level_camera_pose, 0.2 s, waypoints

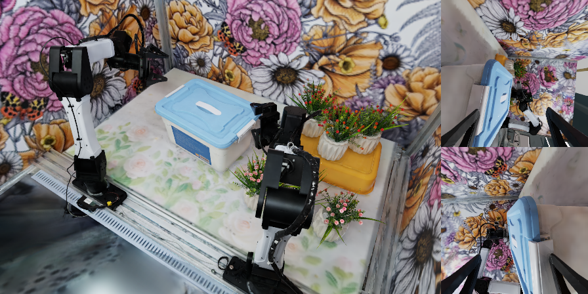R 109 602 694, -45 22 86, 9 98 -20, 94. L -208 560 930, 98 19 -4, 19 -98 2, 94. Camera 810, 0 73 69, 100 0 0
R527651424455522586509598480094 L448640482598519496519402502094

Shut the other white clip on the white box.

R525648425453521586507598480095 L448640483598519497519402501094
